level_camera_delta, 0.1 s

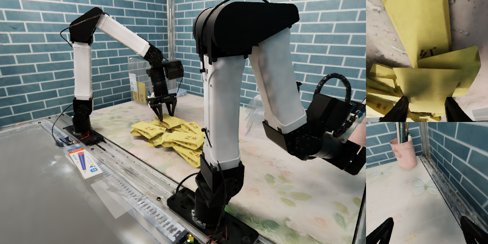R 412 281 489, 80 37 48, 48 10 -87, 92. L -67 319 819, 19 96 -19, 78 -4 62, 50. Camera 377, 0 39 92, 100 0 0

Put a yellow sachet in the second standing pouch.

R500500500500500500500 L500498500500501499489
